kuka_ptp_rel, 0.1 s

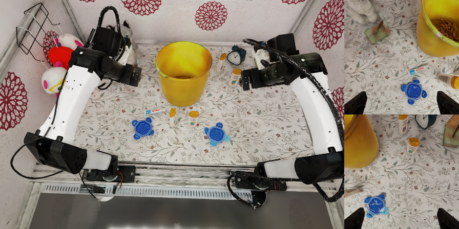R joints 11 78 89 -73 -1 -1, 300 -235 274, 50 12 -86, 24 -97 0, 92. L joints -14 76 87 -70 0 0, 299 234 274, 50 -12 -86, -24 -97 -1, 92. Camera -190 34 873, 49 3 -87, 5 -100 -1

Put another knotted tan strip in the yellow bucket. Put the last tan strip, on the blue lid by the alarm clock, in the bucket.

R: PTP_REL {A1 -0.08, A2 0.02, A3 0.01, A4 0.00, A5 -0.04, A6 -0.04}
R: GRIP(93.0)
L: PTP_REL {A1 0.02, A2 0.08, A3 0.01, A4 0.04, A5 0.02, A6 0.05}
L: GRIP(92.8)
